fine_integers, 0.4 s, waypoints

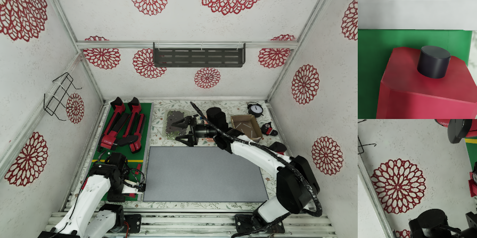R 305 49 268, 15 96 -25, -33 -19 -92, 70. L 114 295 60, 1 0 -100, -100 0 -1, 58. Camera -133 32 892, 63 1 -77, 0 -100 -1
30527,4857,26811,-17772,4114,1058,7045,11396,29506,5979,-22080,22169,-121,5843

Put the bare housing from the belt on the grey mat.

30534,4857,26805,-17797,4082,1125,6994,11207,29423,5631,-22134,22193,99,5950
